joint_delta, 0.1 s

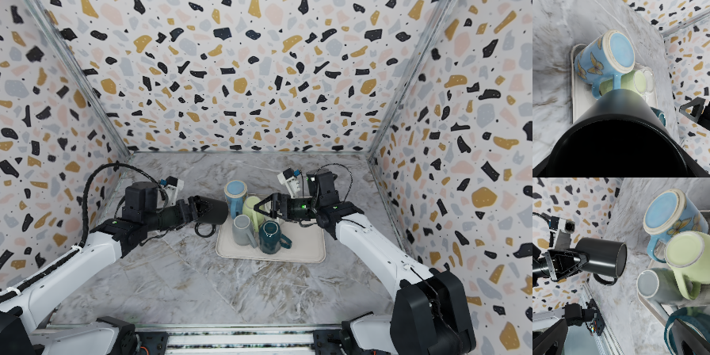R joints 18 81 56 -16 -49 30, 308 -70 206, 24 87 -44, 35 -50 -79, 94. L joints -15 74 46 -10 31 -38, 326 127 172, 52 -67 -53, -10 -66 74, 80. Camera -59 -55 792, 64 -2 -77, -1 -100 2

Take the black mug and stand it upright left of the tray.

R524523568325603363501 L530497557329442617459
